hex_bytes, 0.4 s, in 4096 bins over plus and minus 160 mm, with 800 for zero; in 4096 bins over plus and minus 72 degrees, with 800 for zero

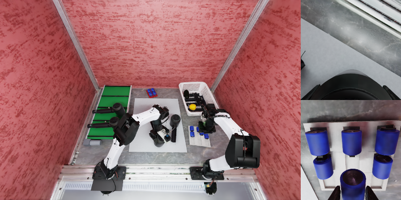R 378 811 365, -1 100 1, 99 1 -14, 28. L 80 826 308, 21 83 -51, -86 -9 -50, 73. Camera 893, 1 78 63, 100 -1 0

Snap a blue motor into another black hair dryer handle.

7FC802808800800800FFF78581B8B67F58127F7A54
